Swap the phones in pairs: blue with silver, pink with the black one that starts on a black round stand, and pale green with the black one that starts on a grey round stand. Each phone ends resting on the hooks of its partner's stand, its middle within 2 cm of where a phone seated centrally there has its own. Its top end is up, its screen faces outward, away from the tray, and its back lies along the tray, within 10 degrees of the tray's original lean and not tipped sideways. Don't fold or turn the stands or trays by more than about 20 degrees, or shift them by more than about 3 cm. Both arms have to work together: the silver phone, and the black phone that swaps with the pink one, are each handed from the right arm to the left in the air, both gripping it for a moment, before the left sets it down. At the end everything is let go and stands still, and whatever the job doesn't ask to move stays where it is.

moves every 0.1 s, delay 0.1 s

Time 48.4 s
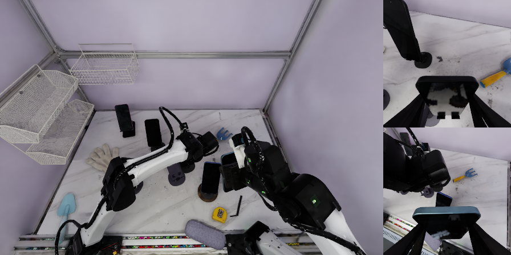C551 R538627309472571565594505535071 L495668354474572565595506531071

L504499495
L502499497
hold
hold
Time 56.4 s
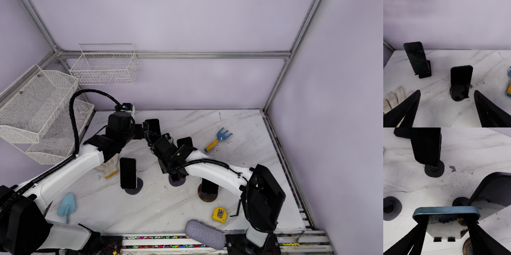C551 R485668337485583553592492537071 L442647369504555584600498497092

hold
R500500500500500501522
R500500500500500501522
R500500500500500500516
R500503500
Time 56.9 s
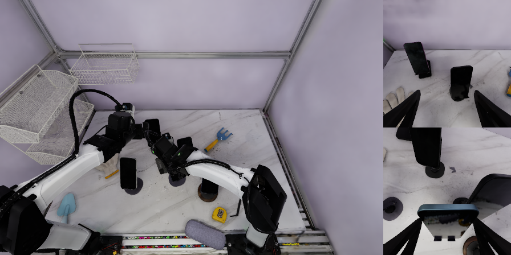C551 R485667337484583554593493537092 L442647369504555584600498497092

R501505500
R501505500
R504500496498501498500
R507496493497501496500
R506489491496501497500
R503480490496501499500
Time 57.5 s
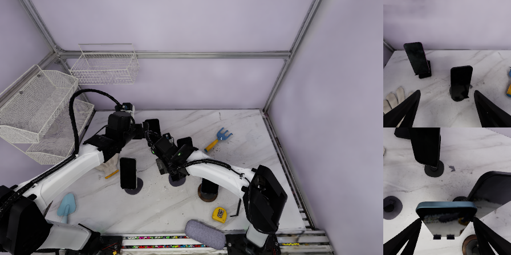C551 R486667336486584553593492537092 L442647369504555584600498497092

R503465494498504505500 L501500504504494499500
R506455495499506509500 L503500507508488498500
R518443500499512516500 L518515507508486498500
R528435506500517520500 L532531505507488499500
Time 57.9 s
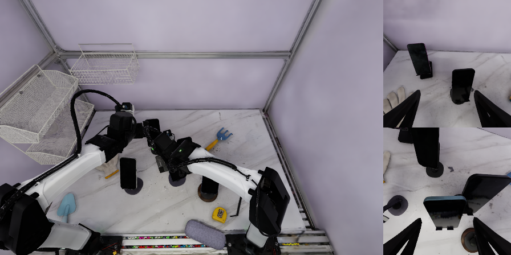C551 R487659335484584552594496534092 L442647370499552586600498503092

R535432513500521523500 L534543501504490501500
R536434516500522523500 L527546498502491502500
R532436517499522523500 L515533496502493502500
R530439517499521522500 L508523495502495501500
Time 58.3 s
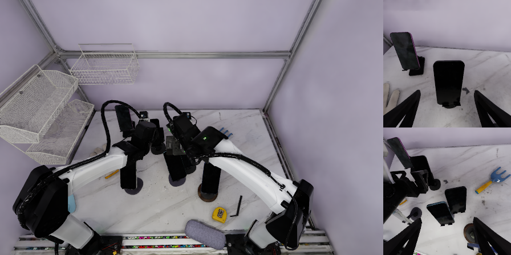C551 R497637340477577559597518514092 L455660371492551586600500509092

R529440516499520522500 L502513496502496501500
R530441515500519521500 L499509497501497500500
R527448512501517519500 L498508496
R523456511501514516500 L499508495
